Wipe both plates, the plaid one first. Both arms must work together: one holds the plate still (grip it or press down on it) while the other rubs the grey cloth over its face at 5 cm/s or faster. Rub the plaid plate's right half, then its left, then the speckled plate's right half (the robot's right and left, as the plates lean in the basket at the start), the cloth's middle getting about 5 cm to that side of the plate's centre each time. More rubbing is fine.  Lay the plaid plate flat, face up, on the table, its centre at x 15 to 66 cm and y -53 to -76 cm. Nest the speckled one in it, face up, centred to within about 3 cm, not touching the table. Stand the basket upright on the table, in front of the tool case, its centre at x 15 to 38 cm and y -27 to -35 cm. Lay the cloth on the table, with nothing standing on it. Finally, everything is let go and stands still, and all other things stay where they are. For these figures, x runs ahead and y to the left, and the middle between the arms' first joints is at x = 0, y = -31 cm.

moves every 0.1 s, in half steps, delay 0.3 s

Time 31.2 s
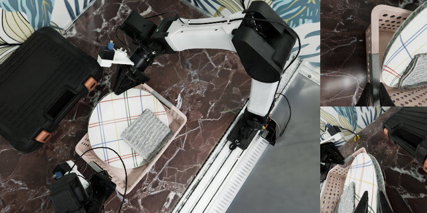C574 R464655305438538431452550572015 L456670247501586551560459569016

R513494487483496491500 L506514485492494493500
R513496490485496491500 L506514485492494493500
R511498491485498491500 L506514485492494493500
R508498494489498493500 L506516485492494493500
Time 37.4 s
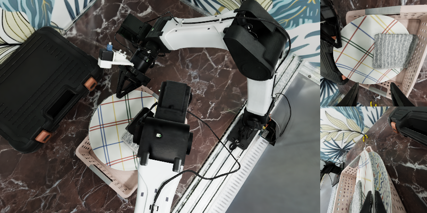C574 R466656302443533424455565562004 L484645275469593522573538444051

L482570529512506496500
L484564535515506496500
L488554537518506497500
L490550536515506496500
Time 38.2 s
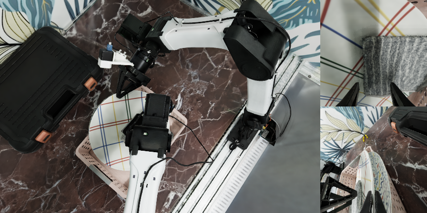C574 R466656302443533424455565562004 L478669277471593521573536442051

L496520505
L498516501
L500514500
L500514500
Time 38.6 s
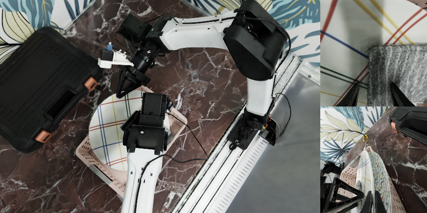C574 R466656302443533424455565562004 L477671281472593525572538442051

L500514500
L500512500
L499512498
L499512498
L499512498
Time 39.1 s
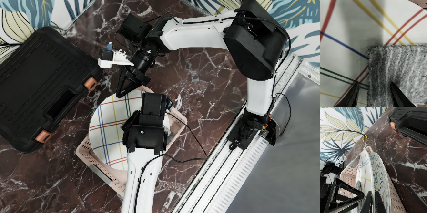C574 R466656302443533425456565562004 L477672281472593526572538442051

L500510497
L500510497
L499510498
L500510497
L500510497
L499510498
L500510497
L499512498
L499514498
L499514498500500500460
L499514498500500500460
L493508501500498503467
L490520500497498502483
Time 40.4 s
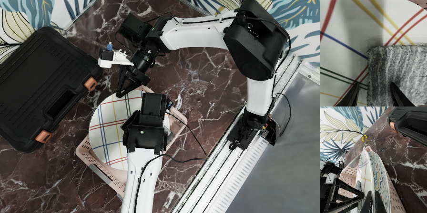C574 R466656303443533425456565562004 L477672281473593526572537441042

L492520499497498502486
L492522499497496502487
L492522499497496502487
L492522499
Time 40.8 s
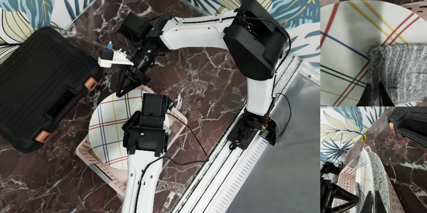C574 R466656303443534425456564563004 L478671281473592527571538441014

L492522499
L492522499
L492522499
L492522499
L492522499
L492522499
L492522499
L492522499
L492522499
L492522499
L492522499
L492522499
L492522499
L492520499505478496490
L493518498514458492490
L492514496531424481490
L495512496543396474490
L496510498555374467490
L499508498562362462490
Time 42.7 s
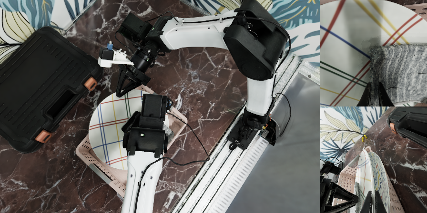C574 R466656303443533425455564563004 L478670281473592528576538448013

L495504509562362457490
L488496520561366455490
L463482524544404471490
R502504499 L447474526530438487490
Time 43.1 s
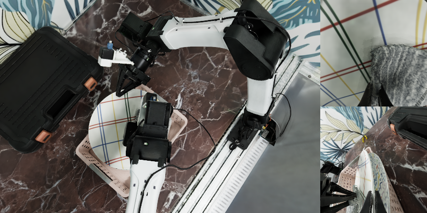C574 R465656303442532425454563563004 L478670279468589533594533502011

R502504499 L426468519505498514490
R502504499 L407460514487542533490
R502504499 L389452510472578552490
R502504499 L377448502463598564490
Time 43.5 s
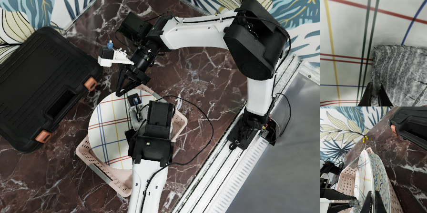C574 R465655303442532425453562562004 L480671280471590534591514540011

R502506499 L382450495456610574490
R502506499 L396458487450618576490
R502504499 L412466485446622580490
R503502498 L418470483443624580490
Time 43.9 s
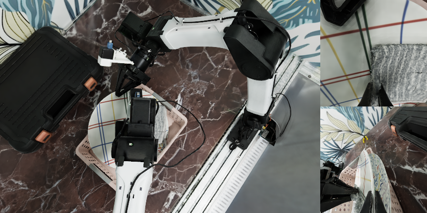C574 R465655303442532425453562562004 L472667282474590536596527500011

R503500498 L429476477450606572490
R502498496 L438480472458590563490
R502496496 L458494462473552546490
R500496497499496506498 L476506453486520531490
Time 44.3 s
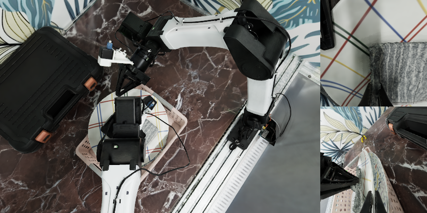C574 R465656303442533426456564563004 L466664282472589536571545446011

R499494498499496506498 L489508466505476509490
R499492498499498506498 L500510480517444492490
R496492501499498508498 L508512494530410474490
R496494501498498507498 L520518502542386457490
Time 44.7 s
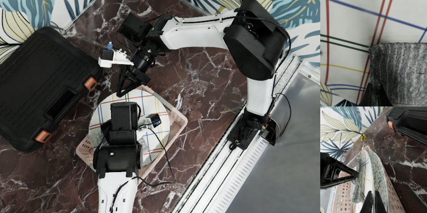C574 R466657303443535426457565563004 L462664279468588536538547420011

R496494501499498506498 L539524511551372448490
R496494501499498506498 L552528518557364443490
R496494501499498506498 L562530525561360442490
R496494501499498506498 L572534530566358441490
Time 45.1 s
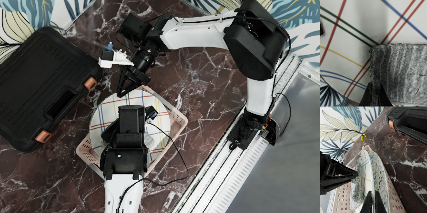C574 R466657303443535425457565563004 L463665277464587534563550441011

R496494501499498506498 L543522532561366445490
R496496501 L510506533556374449490
R496498501 L480496526534422466490
L458486520516466488490
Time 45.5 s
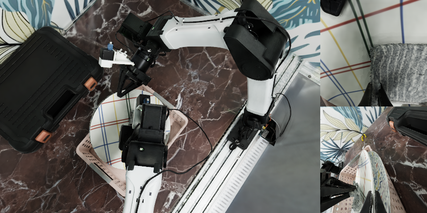C574 R466656303443534425456564563004 L475669278465587535593534510011

R500504500 L435476518495520514490
R502506499498502494498 L414466513479560534490
R504508499498502494498 L402460508465590550490
R504508499497502492498 L393456499457608562490
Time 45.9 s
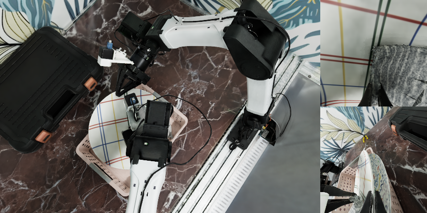C574 R465655303443532425452562562004 L477669280468589534590517540011

R506510498498502491498 L400460492451618571490
R506510498498502491498 L409464484446622577490
R506510498498502491498 L418470483445622579490
R506510498498502491498 L421472483445620579490
